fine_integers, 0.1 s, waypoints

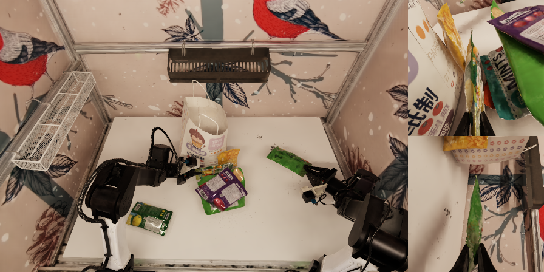R 360 -337 137, 76 62 -18, 15 10 98, 12. L 394 74 63, 24 -88 -41, -96 -15 -24, 13. Camera -120 22 909, 64 3 -77, 2 -100 -2
35952,-33695,13725,9073,18616,15717,1203,39435,7405,6348,16007,-16030,12682,1309

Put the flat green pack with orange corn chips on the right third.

41695,-40878,10949,11616,16797,13228,1110,39437,7405,6350,16021,-16000,12612,1176
